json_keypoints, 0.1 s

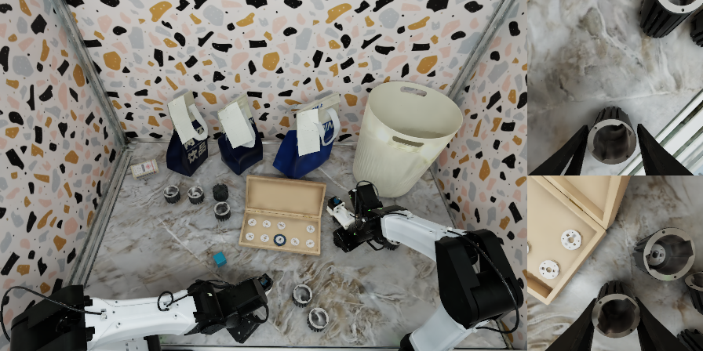R 334 -200 25, 29 16 -94, 54 -84 2, 50. L 114 87 29, 24 -27 -93, -74 -68 1, 64. Camera -109 53 868, 63 -1 -78, 0 -100 2
{"right": {"points": [299.3, -219.6, 138.4, 315.4, -170.5, 24.6, 353.3, -229.1, 26.1]}, "left": {"points": [85.6, 119.2, 141.4, 83.0, 59.0, 29.5, 144.8, 115.6, 29.0]}}

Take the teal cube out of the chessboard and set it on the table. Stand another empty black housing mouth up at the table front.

{"right": {"points": [299.3, -219.6, 138.4, 319.1, -176.4, 24.7, 349.6, -223.2, 25.9]}, "left": {"points": [85.2, 120.7, 140.2, 81.4, 61.5, 27.6, 144.0, 118.8, 27.3]}}
